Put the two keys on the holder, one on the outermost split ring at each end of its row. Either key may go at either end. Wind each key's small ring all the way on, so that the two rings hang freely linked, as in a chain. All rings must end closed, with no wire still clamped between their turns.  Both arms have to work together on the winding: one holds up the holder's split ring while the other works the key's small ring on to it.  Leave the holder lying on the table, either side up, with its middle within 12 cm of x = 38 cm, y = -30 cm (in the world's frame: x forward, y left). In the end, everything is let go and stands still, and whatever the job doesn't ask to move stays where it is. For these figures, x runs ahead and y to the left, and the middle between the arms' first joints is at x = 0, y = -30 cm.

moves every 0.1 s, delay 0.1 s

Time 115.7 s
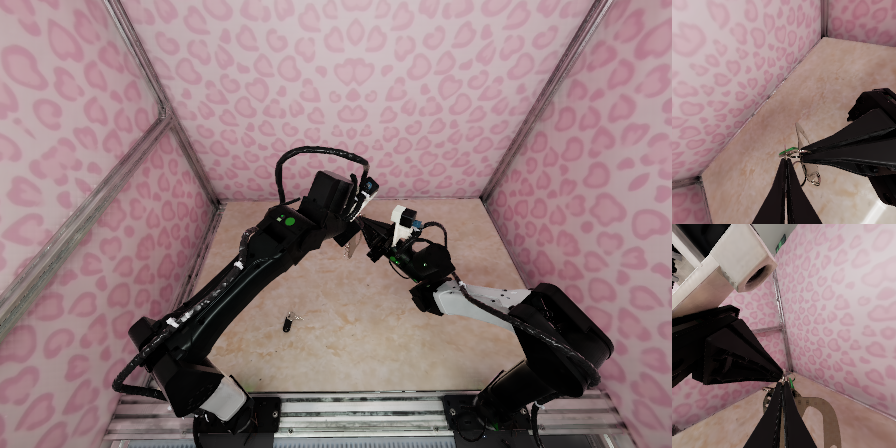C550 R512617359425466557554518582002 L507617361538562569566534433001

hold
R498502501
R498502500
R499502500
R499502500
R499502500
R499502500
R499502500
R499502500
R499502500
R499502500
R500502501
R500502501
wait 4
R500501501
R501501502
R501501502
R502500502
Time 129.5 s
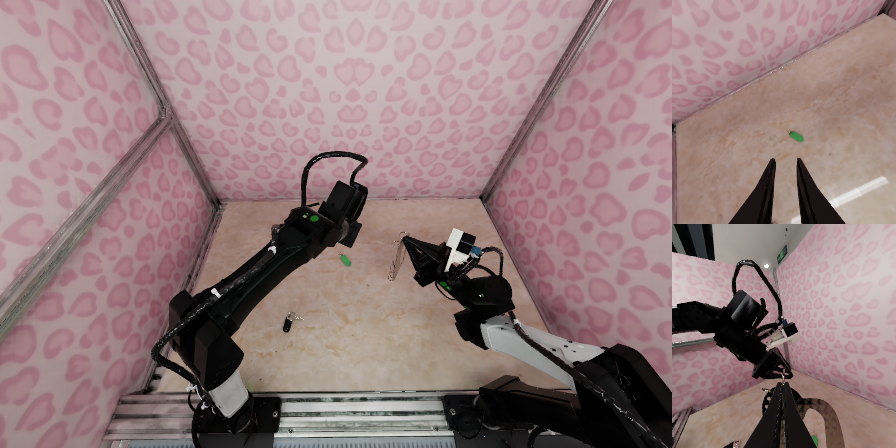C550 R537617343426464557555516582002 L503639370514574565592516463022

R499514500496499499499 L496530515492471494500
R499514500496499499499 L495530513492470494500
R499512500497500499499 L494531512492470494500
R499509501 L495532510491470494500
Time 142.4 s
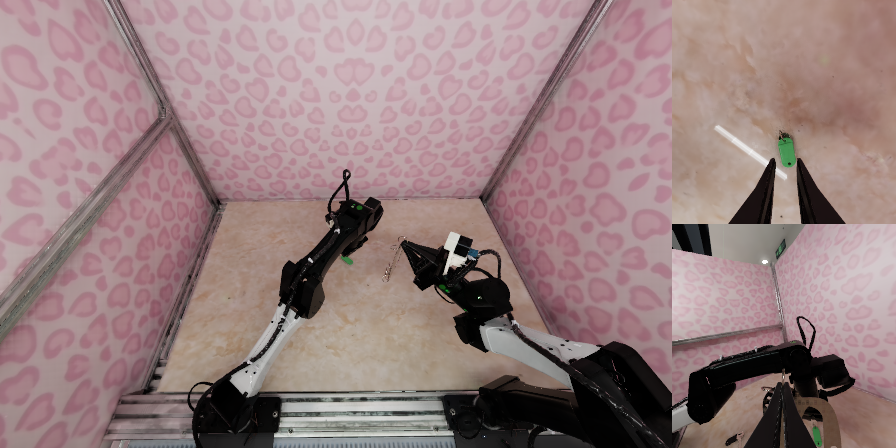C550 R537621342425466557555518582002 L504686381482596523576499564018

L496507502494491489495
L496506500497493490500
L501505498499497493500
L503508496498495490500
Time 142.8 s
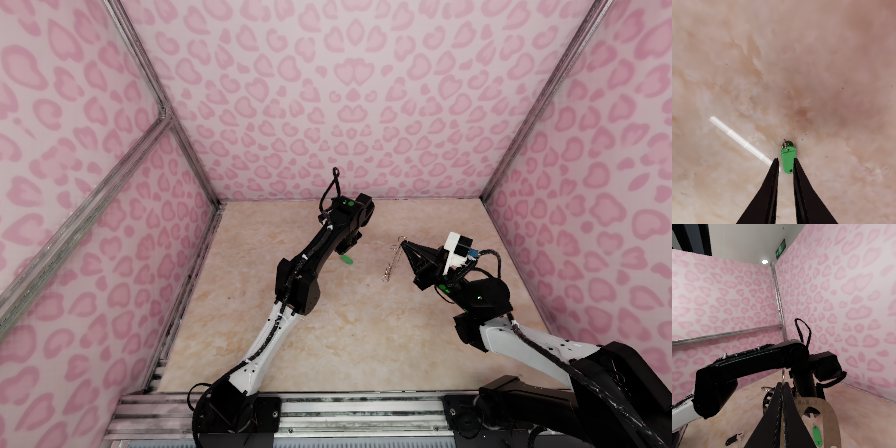C550 R537621342425466557555518582002 L501686383486597519572497570015

L503511496497493486500
L499512497496491485500
L500500502501492486500
L513479524510491481500
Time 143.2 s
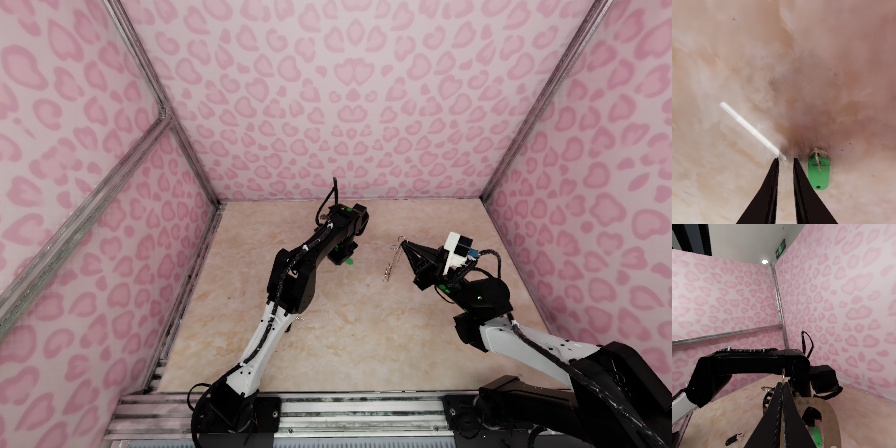C550 R537621342425466557555518582002 L498697377489599505567503574015

L514479520508492482500
L510485510503491483500
L507489506501491485500
L505487506502493488500
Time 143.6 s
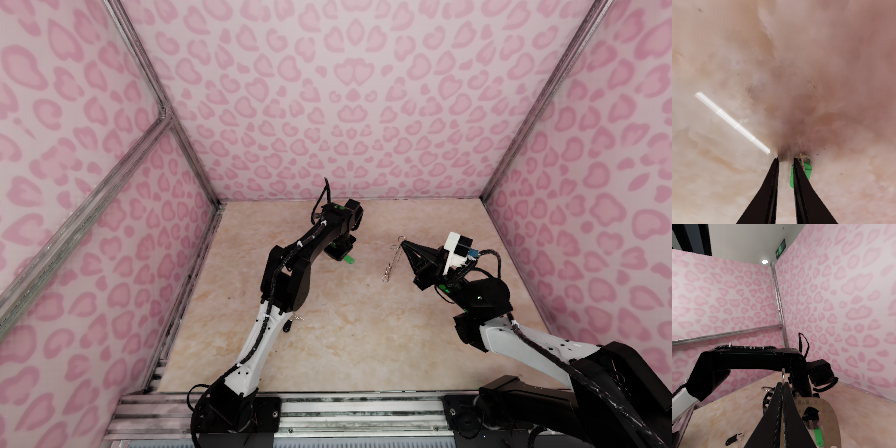C550 R537621342425466557555518582002 L500696380502600508560492579015

L505485506502496492500
L505485505503498494500
L505485504503499495500
L504485504503499496500
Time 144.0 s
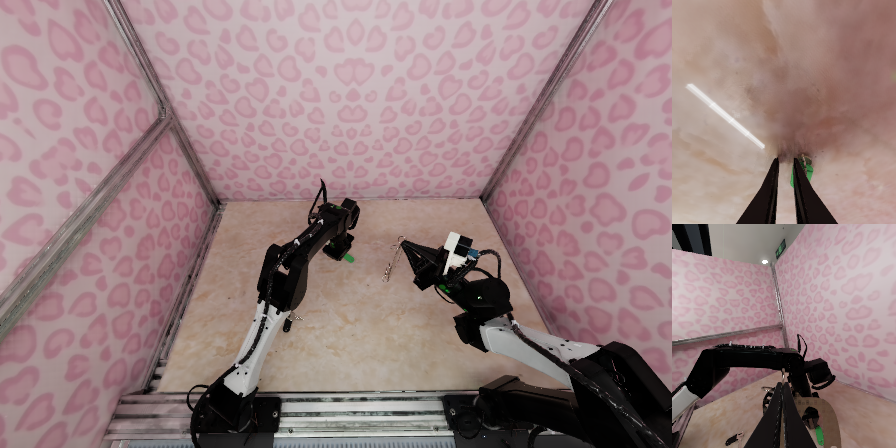C550 R537621342425466557555518582002 L501696381505599509558490581015

L503485503502499496500
L502485502502499497500
L501486502502499498500
L500490502
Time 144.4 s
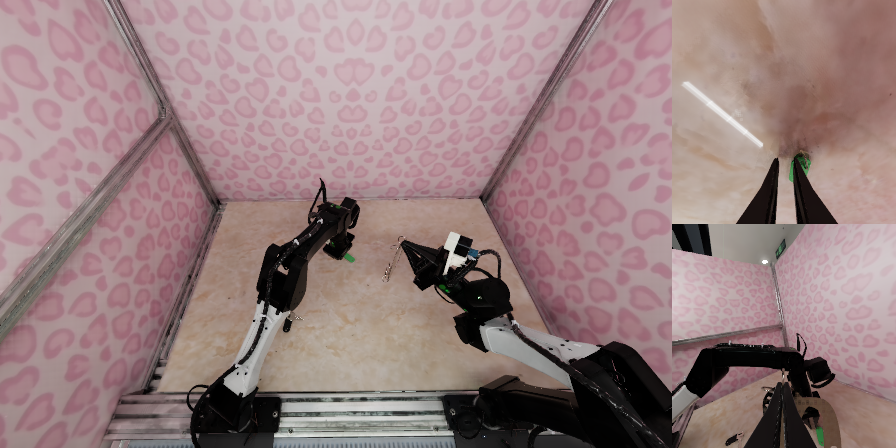C550 R537621342425466557555518582002 L502693381508599510557487581015

L500495501
hold
L499502500
L499502500
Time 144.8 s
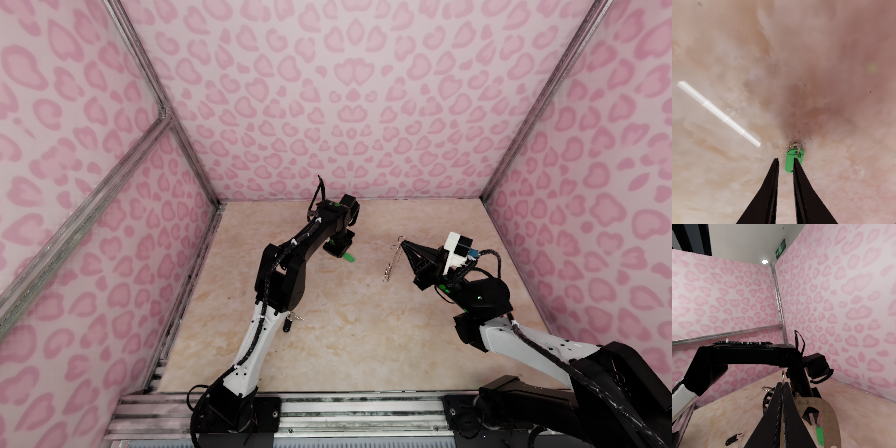C550 R537621342425466557555518582002 L502692382508599511556486581015

L500502500
L500502500
L500502500
L500502500
L500502500
hold
L500502500
L500502500
L500503499
L499504499
L499504498
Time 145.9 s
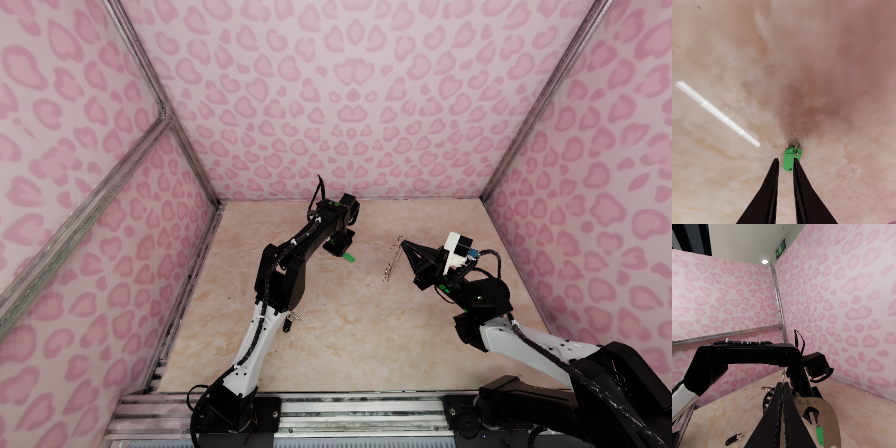C550 R537621342425466557555518582002 L502691382509599512556485581015

L499504498
L501498504502493499500
L503492510506486498500
L503494510506487498500
L503496509506491499500
L501499507504495499500
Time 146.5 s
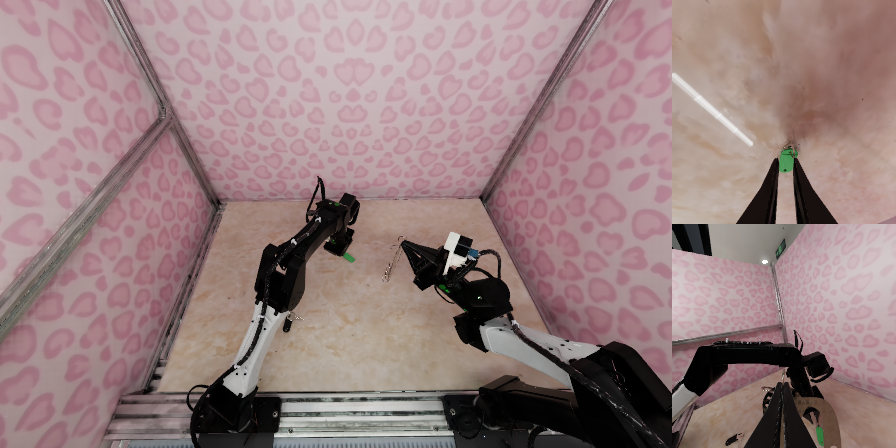C550 R537621342425466557555518582002 L502692384509599514548483586015

L501500506504497500500
L501501505504498500500
L501503504503499500500
L500503504503499500500
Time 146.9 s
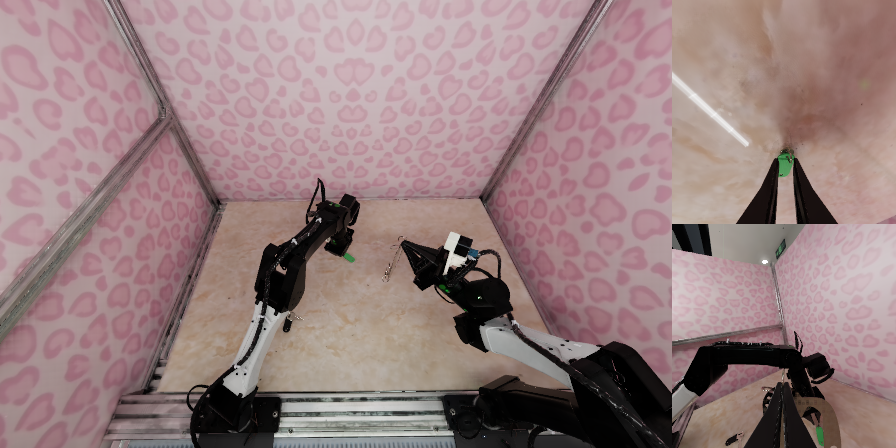C550 R537621342425466557555518582002 L502693384509598515546483587015

L501501505503499500500
L501500504503499501500
L501499504
L501499503
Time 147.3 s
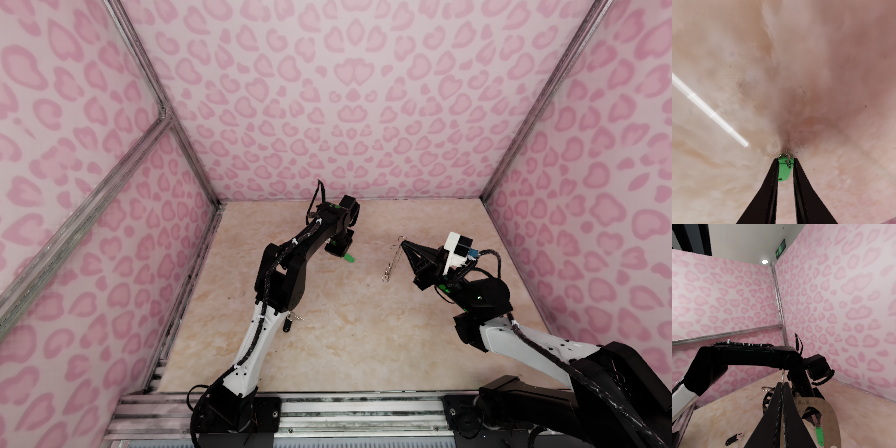C550 R537621342425466557555518582002 L502694384509598515545482587015

L500499504
L500499504
L500499504
L500499503
hold
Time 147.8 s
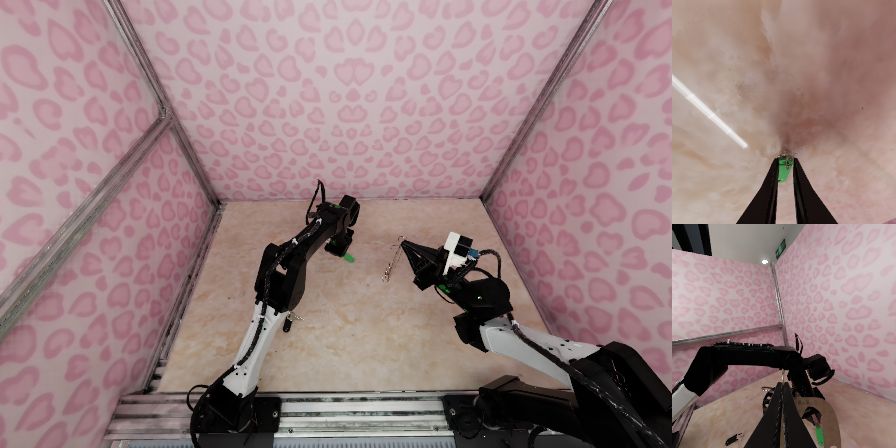C550 R537621342425466557555518582002 L502694385509598517545481587015

hold
hold
L501500498
L501499499
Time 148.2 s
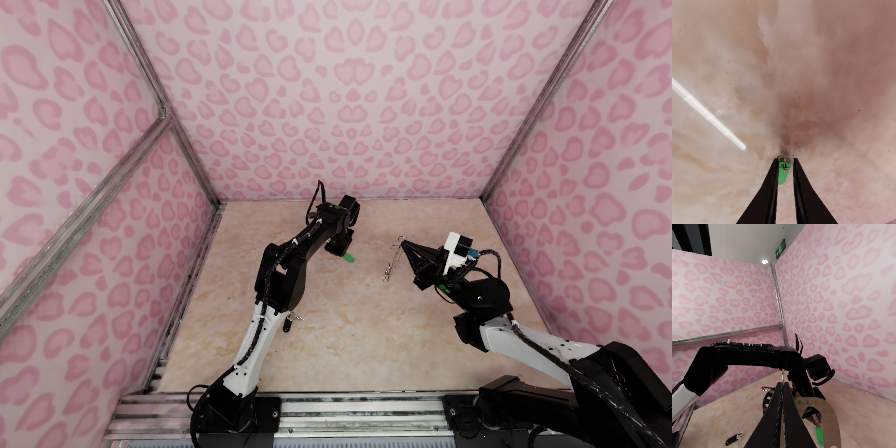C550 R537621342425466557555518582002 L502694386508598518545481587015

L501498499
L501498500
L501497500
L500498500
L500498500
L500498500
L500498500
L500498500
L500498500
L500498500
L500498500
L500498500
L500498500
L501497500500500499495
L501496499500500499495
L501496499500500499493
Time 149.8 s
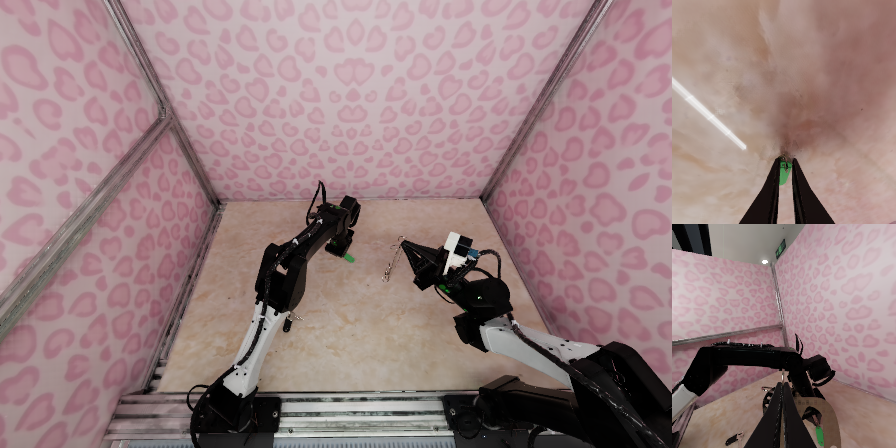C550 R537621342425466557555518582002 L502694385508598518545481587008

L501497499500500499494
L501498499500500499495
hold
hold
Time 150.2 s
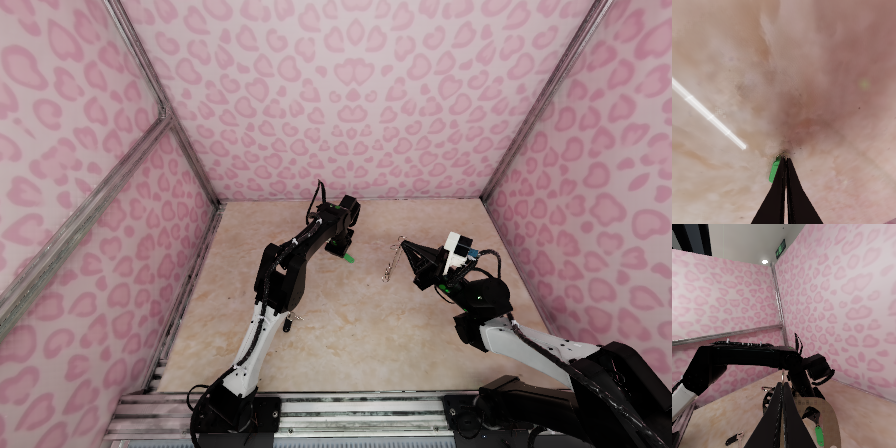C550 R537621342425466557555518582002 L502694385508598518545481587002

L502499501
L502499501500500499504
L501499501
L501499501
L501499501
L501499502
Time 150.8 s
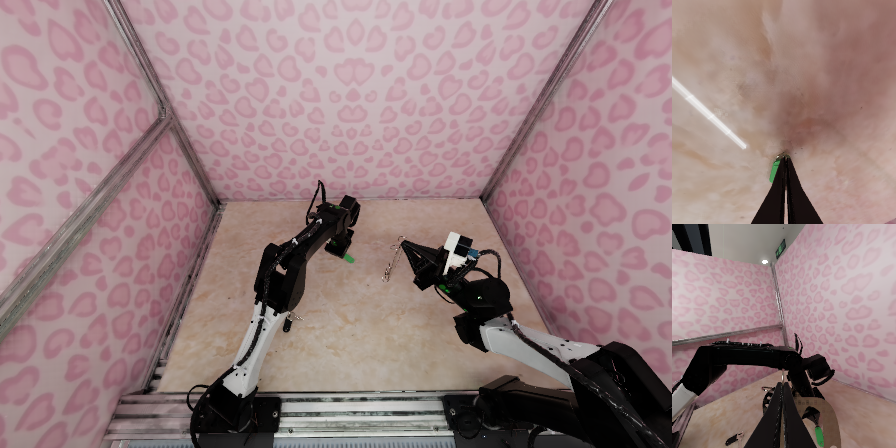C550 R537621342425466557555518582001 L502693385508598518545481587002

L500499502
L500499502
L500499501
hold
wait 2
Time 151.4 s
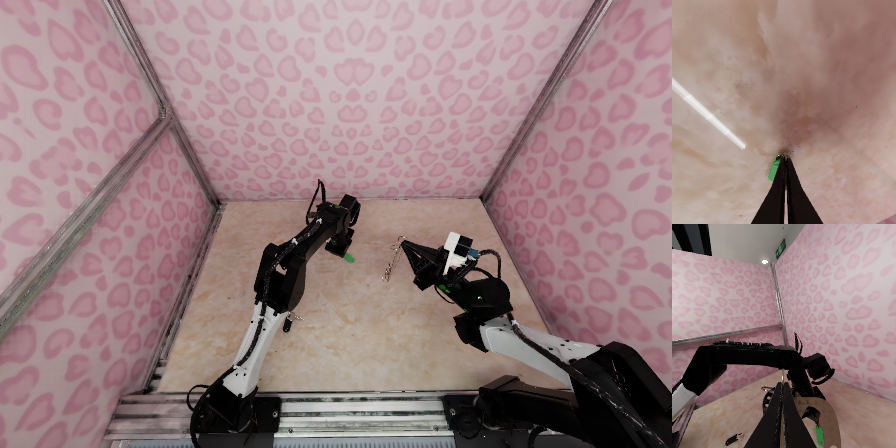C550 R537621342425466557555518582001 L502693386509598518545480587002

L499502499
L499502499
L496502495504507502500
L494502491508514503500
L492500488512520504500
L494497493516524505500
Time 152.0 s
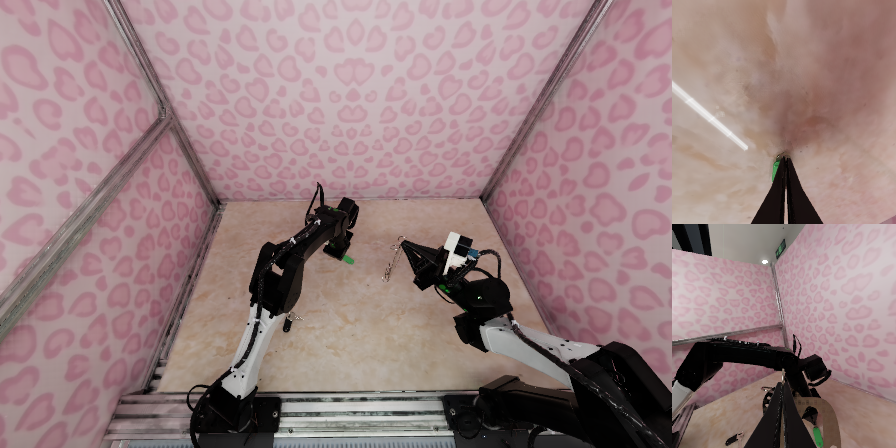C550 R537621342425466557555518582001 L499694380509598520554478581002

L496497499519526505500
L496497501520526504500
L495497502520526505500
L495497501520526505500
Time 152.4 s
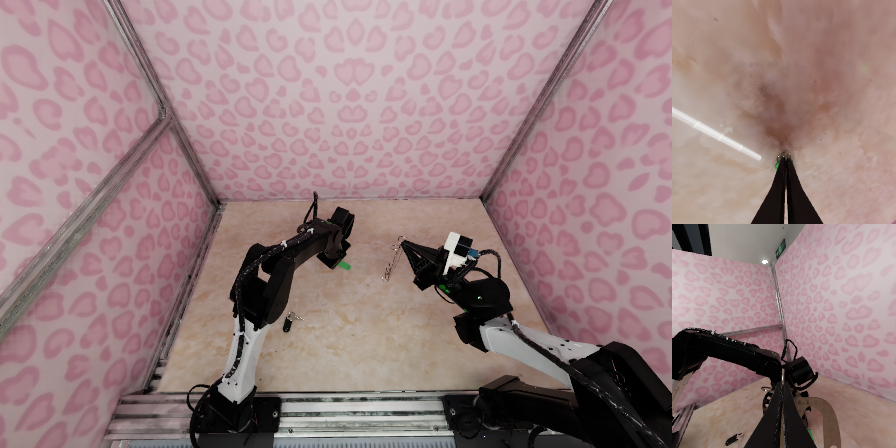C550 R537621342425466557555518582001 L497694376512595529570471566002

L495497502520527505500
L495497501521527505500
L494497500521526505500
L495497500520526505500
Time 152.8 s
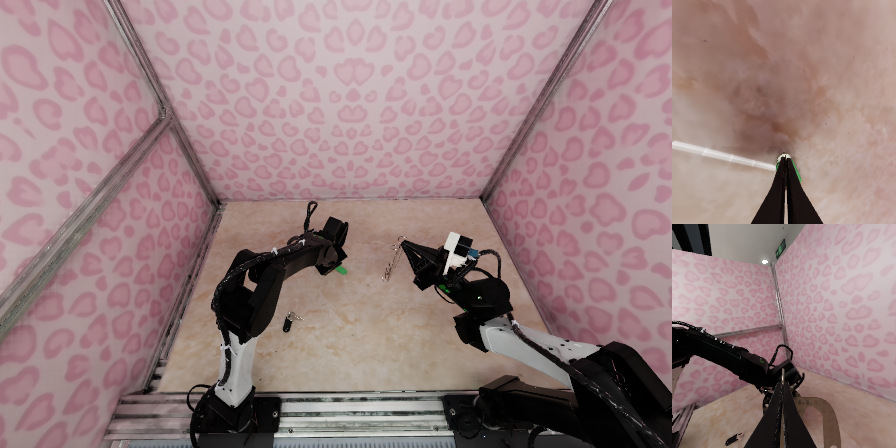C550 R537621342425466557555518582001 L495693372518590539584465542002

L494497500520526505500
L494497500520527505500
L494497499520527504500
L495498498520527504500
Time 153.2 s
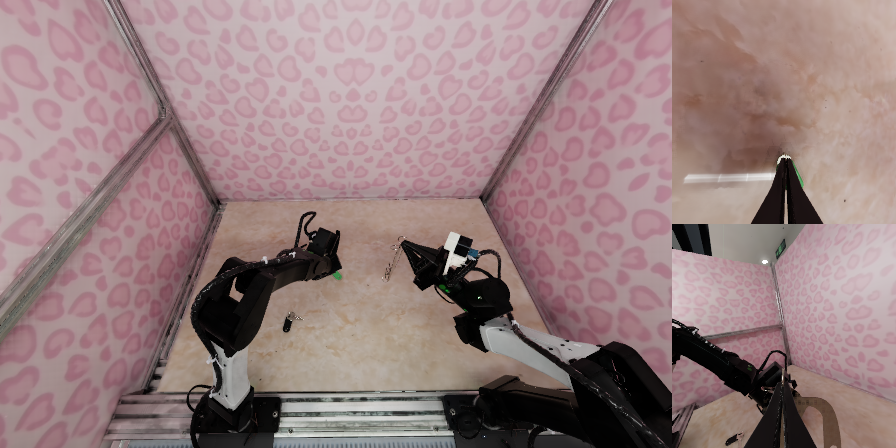C550 R537621342425466557555518582001 L492693369524585547592465516002

L495498497520527504500
L495498496519527504500
L495499495519527504500
L496499494519528504500
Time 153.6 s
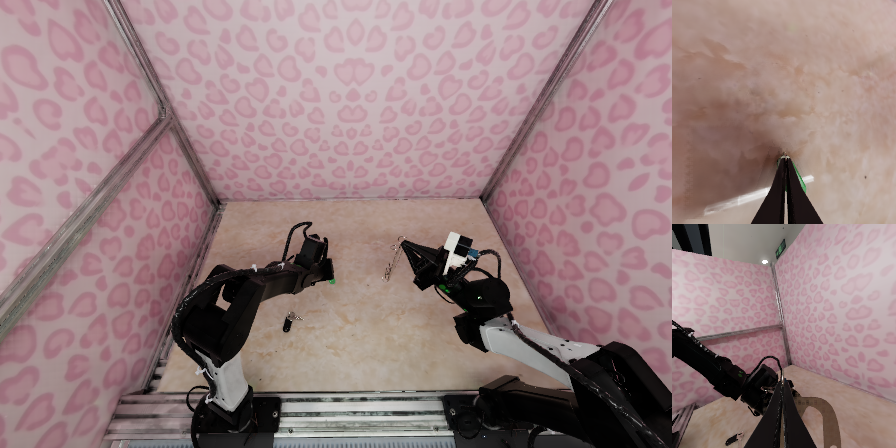C550 R537621342425466557555518582001 L489693366534578552594467489002

L496500492519528505500
L496500491519528505500
L499500494515521504500
L499501493514520503500
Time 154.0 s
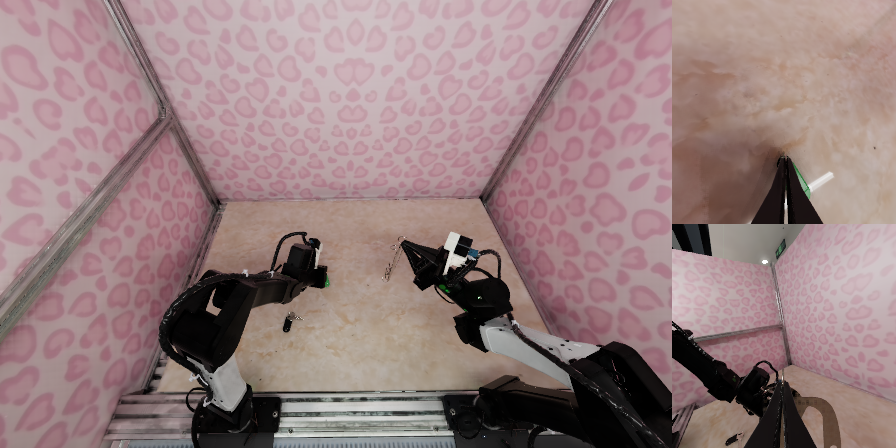C550 R537621342425466557555518582001 L486693364544571554589474462002

L499501493513519503500
L497502492513519503500
L497502491512518503500
L497502490512518503500
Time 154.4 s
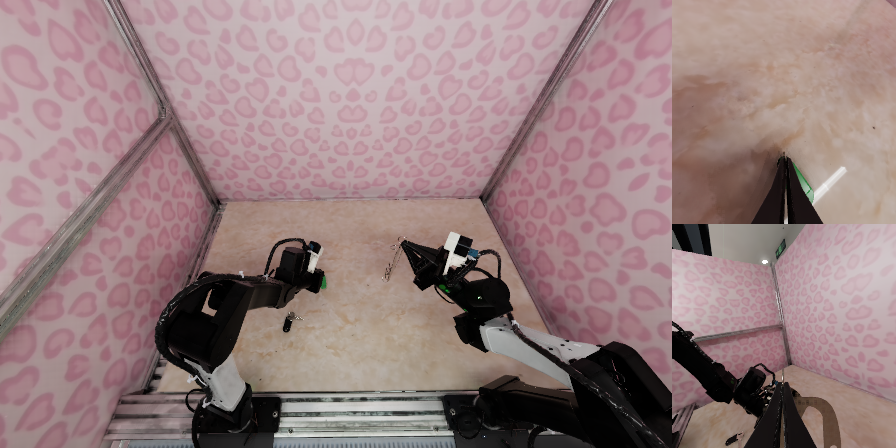C550 R537621342425466557555518582001 L485693362550568554583480448002

L497502489512518503500
L498502491510515502500
L500502493508511502500
L502502495505508501500
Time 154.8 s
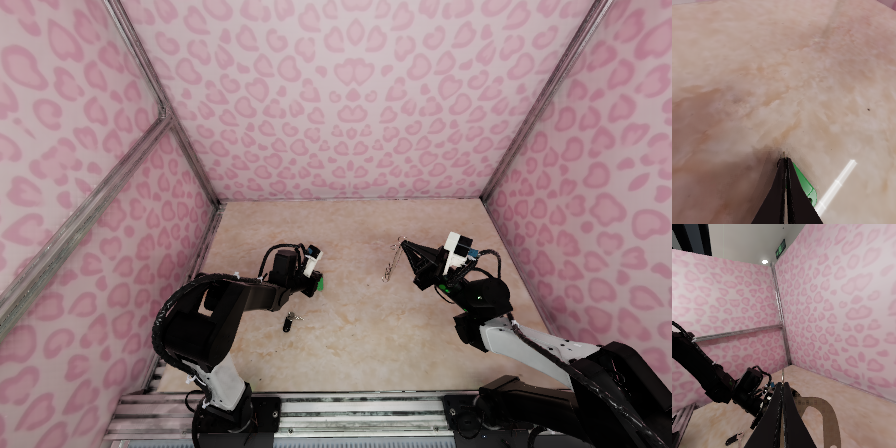C550 R537621342425466557555518582001 L484694361555565552577485437002

L502502496504505501500
L501502496503504500500
L501502496503503500500
L501502497502503500500
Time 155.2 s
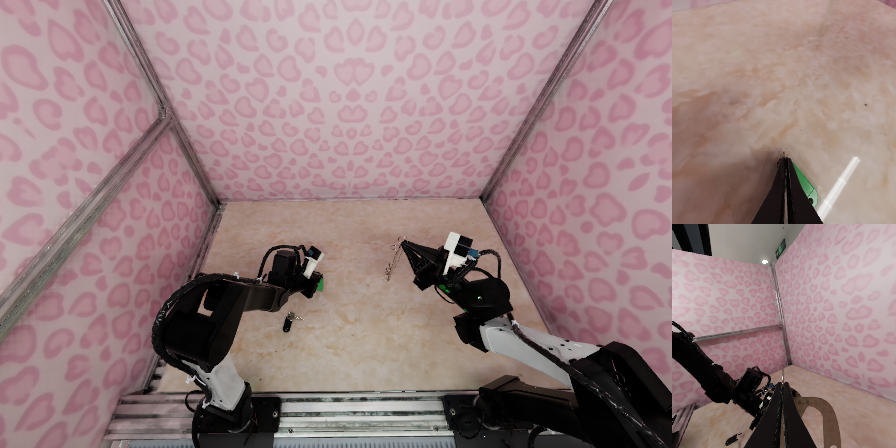C550 R537621342425466557555518582001 L484694360557564552574487434002

L500502498
L499502499
L499502500
L499502500
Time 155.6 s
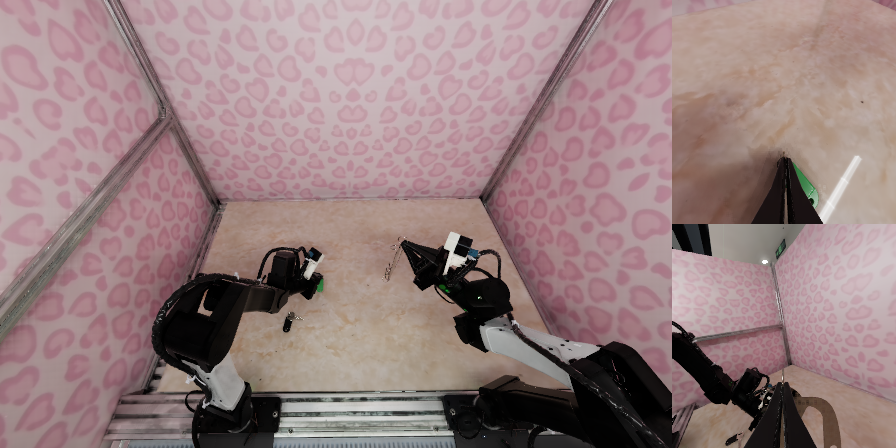C550 R537621342425466557555518582001 L484694359558563552573488433002

hold
hold
hold
hold
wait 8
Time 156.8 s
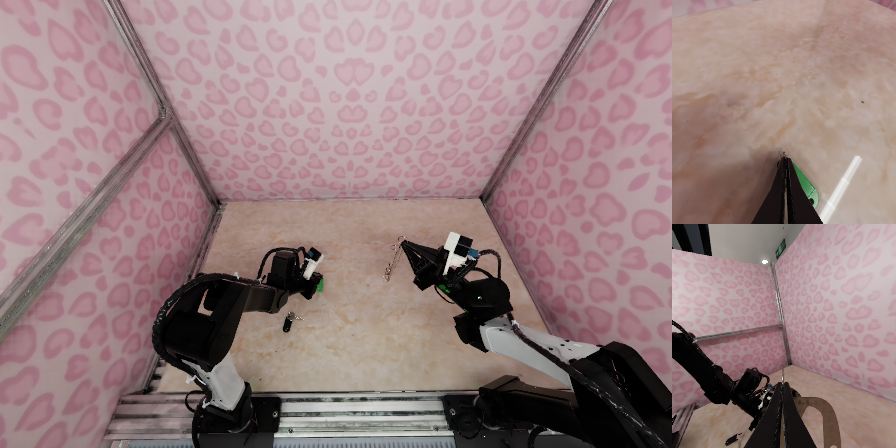C550 R537621342425466557555518582001 L484694360558563552573488433004

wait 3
L500502499500499500514
L500502499500499500513
L500501499500499500509
L501497502
L501497502
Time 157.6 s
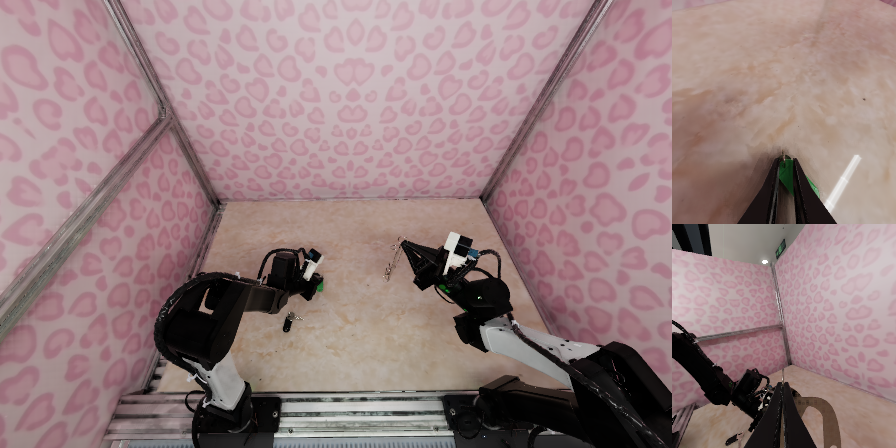C550 R537621342425466557555518582001 L484695359557564551573488433014

L500497502
L500497502
L500497502
L500497502
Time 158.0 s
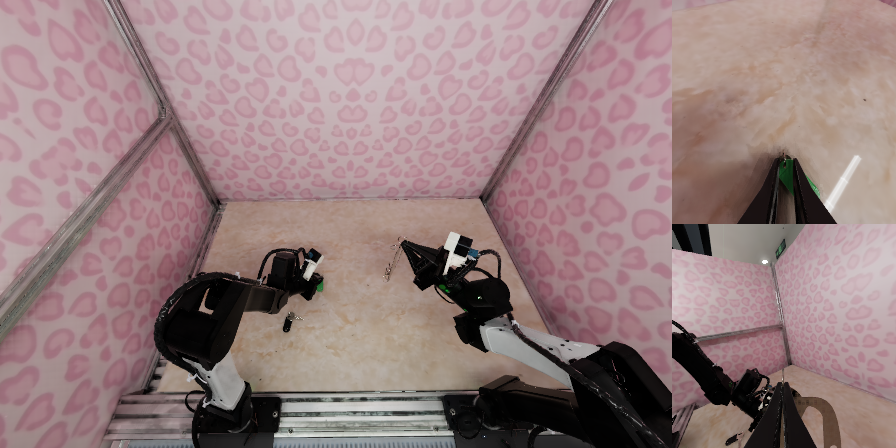C550 R537621342425466557555518582001 L484695359557564552574488434014

L500497501
L500497501
L501497501
L501496501
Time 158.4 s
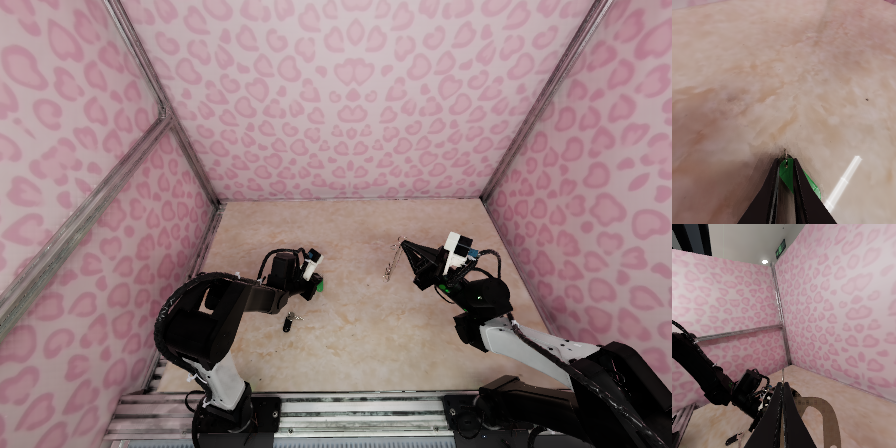C550 R537621342425466557555518582001 L484695359557564552574488434014

L501496501
L501497501
L501497501
L501497501
L500497501
L500498501
L500498500
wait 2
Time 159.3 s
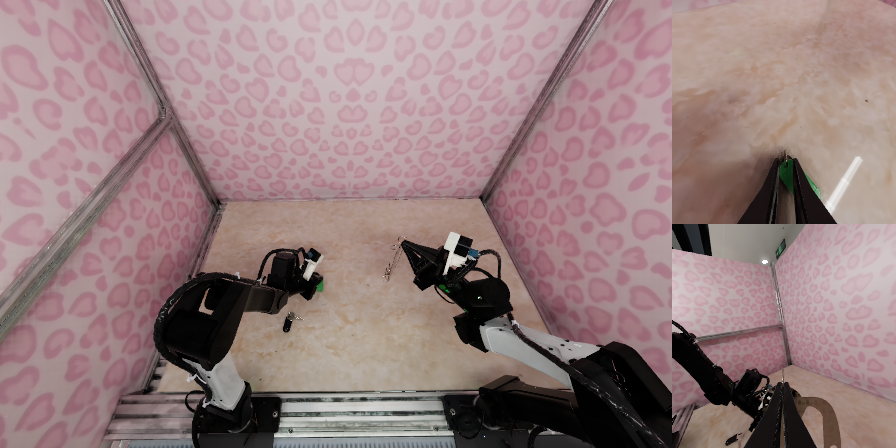C550 R537621342425466557555518582001 L484694360557563553574489434014

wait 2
L498497497
L495494494
L496493494495500504500
L497496494489499509500
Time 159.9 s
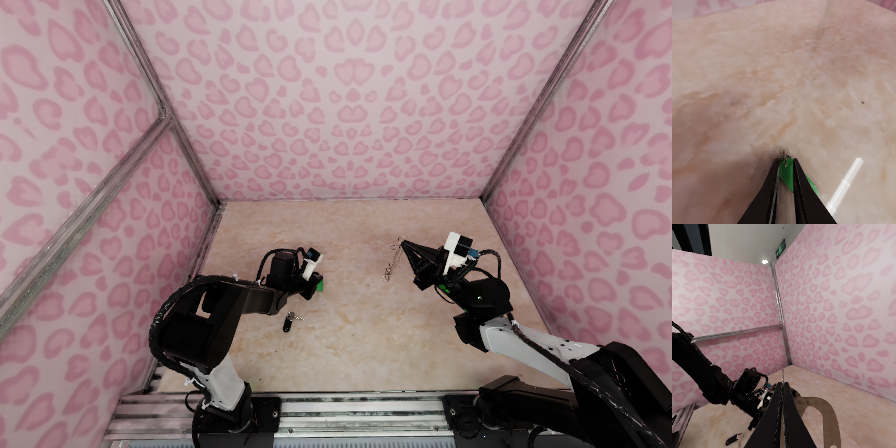C550 R537621342425466557555518582001 L483692359557563553574489434014

L499500495484497514500
L498501497482496517500
L497504493480496519500
L493507490478495520500
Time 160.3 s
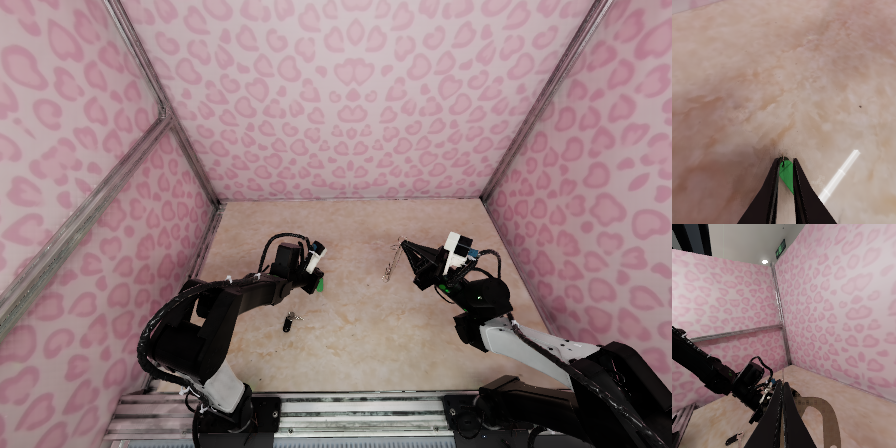C550 R537621342425466557555518582001 L485688361549574547576491436014

L491510489477494521500
L491515488476493521500
L490522487474493522500
L488524486473493522500
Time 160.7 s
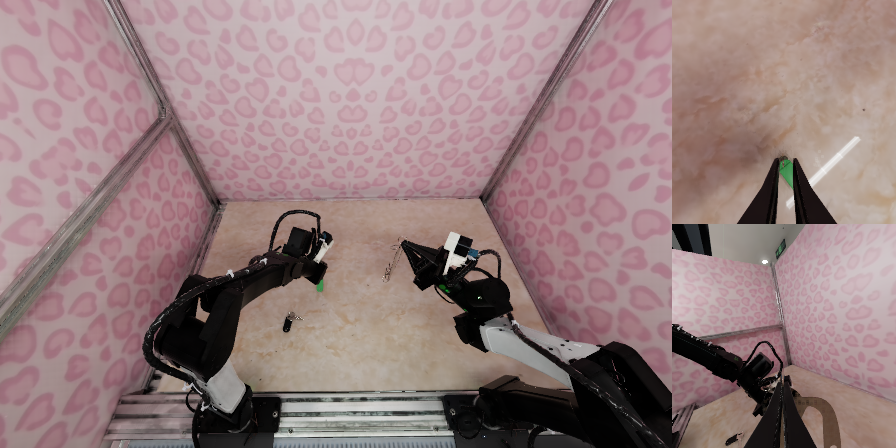C550 R537621342425466557555518582001 L487685362535586538580494440014

L488522487474493522500
L487519486475493522500
L487517484480494518500
L486516481484496514500
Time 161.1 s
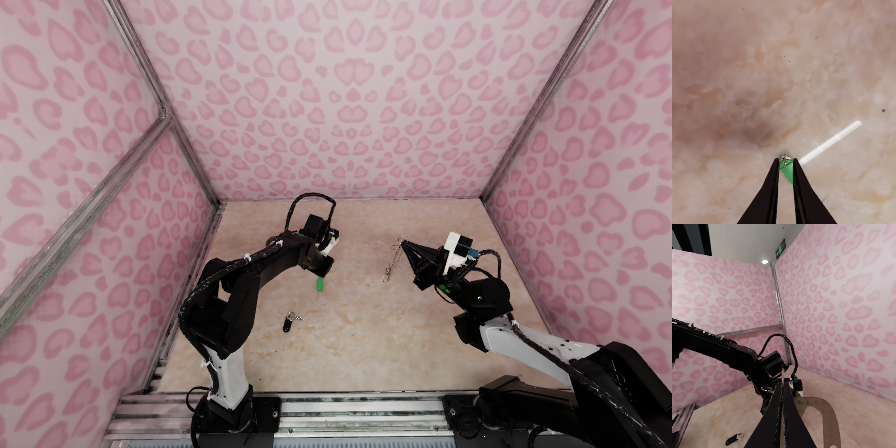C550 R537621342425466557555518582001 L487687364520595525583497445014

L486515481488497510500
L489513485491498508500
L492511490493498506500
L493510491493498505500
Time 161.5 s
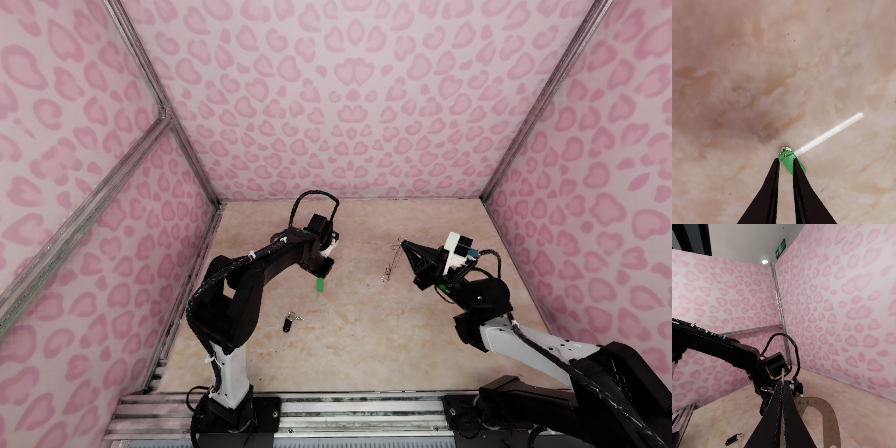C550 R537621342425466557555518582001 L485688361515597520584498446014

L495509492494499504500
L496506494496499503500
L498502497
hold
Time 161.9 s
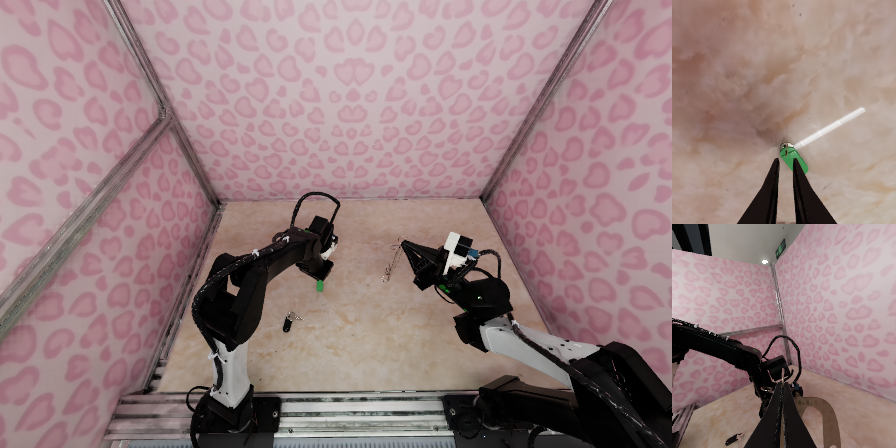C550 R537621342425466557555518582001 L483691359511598515585499447014

hold
hold
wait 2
L500503500503502497500
L500505499506503493500
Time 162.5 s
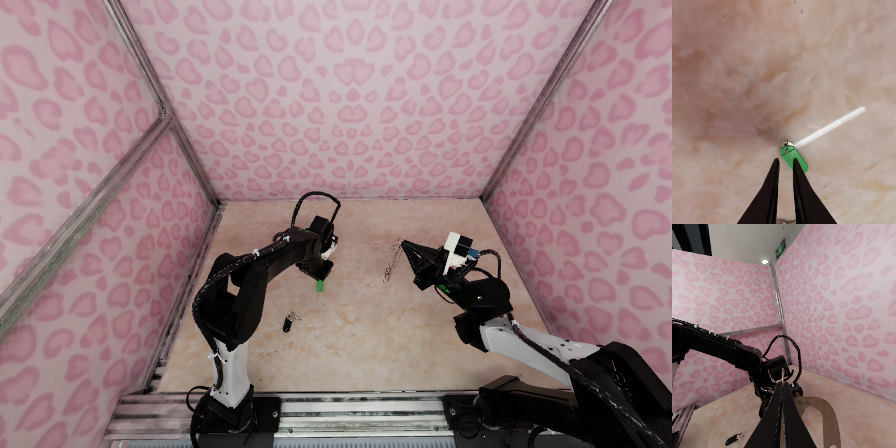C550 R537621342425466557555518582001 L483691359511598515585499447014

L500506498509505490500
L502501499511506488500
L505491508512505488500
L507490511510504491500
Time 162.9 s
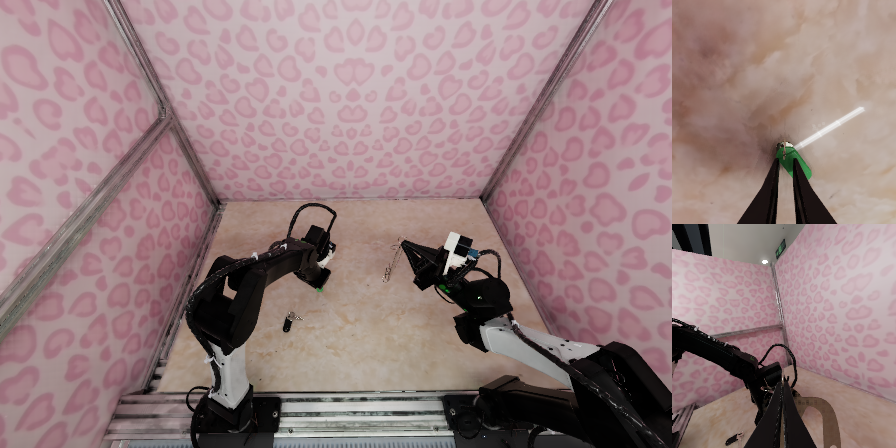C550 R537621342425466557555518582001 L482696356516597518584496445014

L508492510508504493500
L506494507506503495500
L504495503504503496500
L503494502503503496500
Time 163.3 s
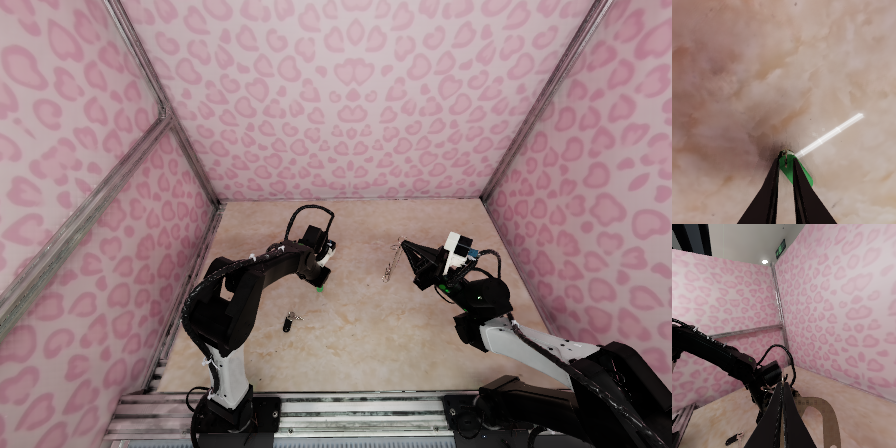C550 R537621342425466557555518582001 L483695359519596522583496445014

L503495501503503497500
L503495501503503497500
L502495501503502497500
L502495500502502497500
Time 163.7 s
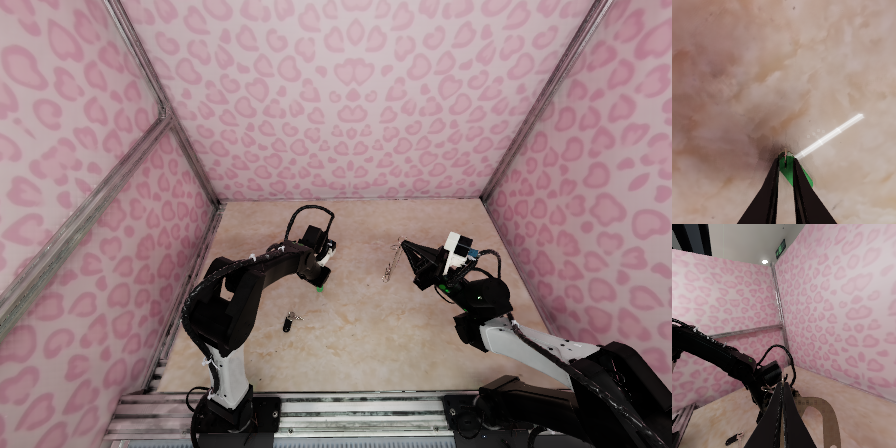C550 R537621342425466557555518582001 L484696359520595522582496444014

L501494501502501497500
L501494501
L500495502
L500497501
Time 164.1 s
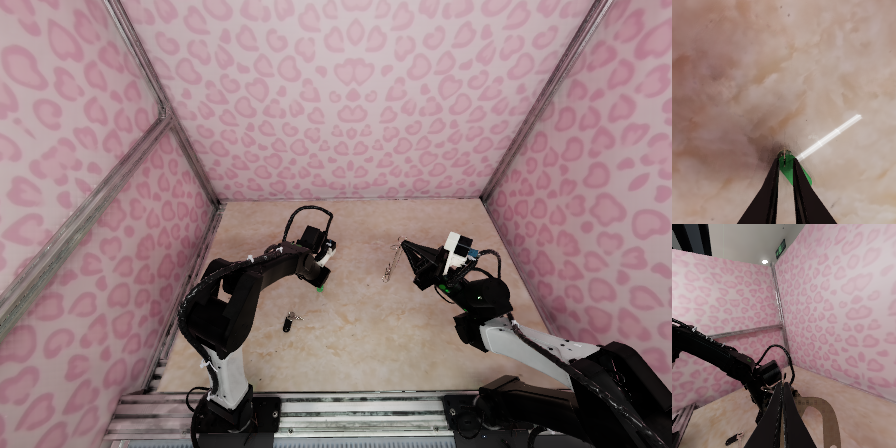C550 R537621342425466557555518582001 L484694359523594524582495443014

hold
hold
hold
L499501500500500501495
L499500500500500501495
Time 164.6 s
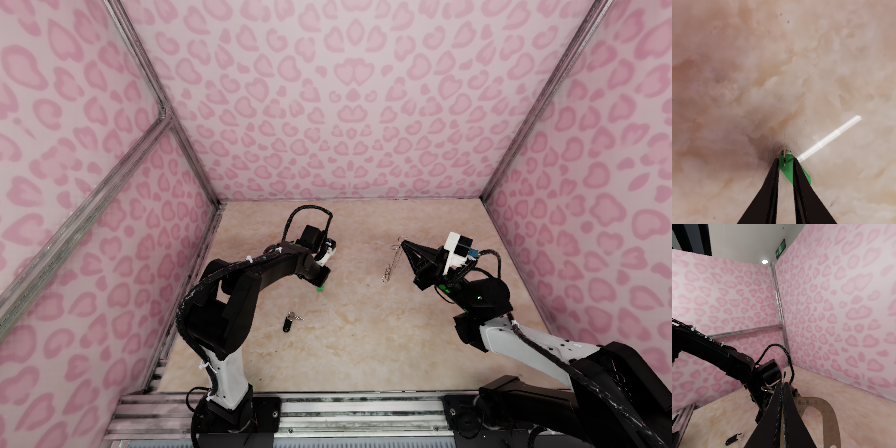C550 R537621342425466557555518582001 L484694359523594524582495443012

L499500500500500501492
L499500500500500501494
hold
hold
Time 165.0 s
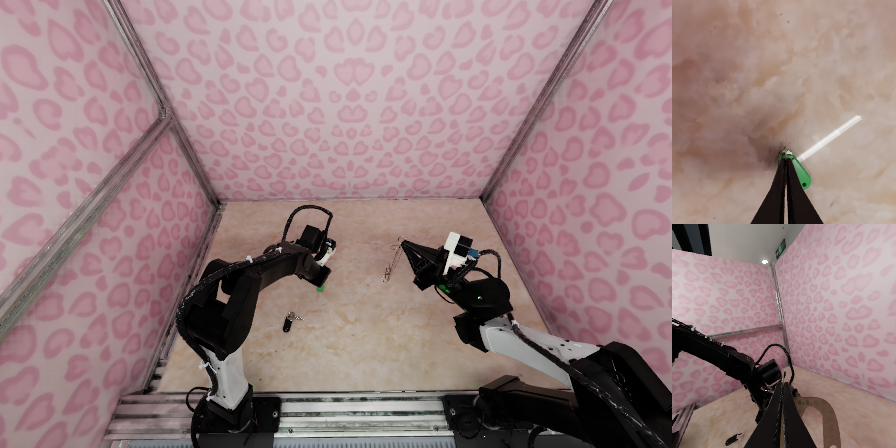C550 R537621342425466557555518582001 L484694359523594524582495443002

hold
L499488500
L499475500
L499460501503501500500
L501449504508502499500
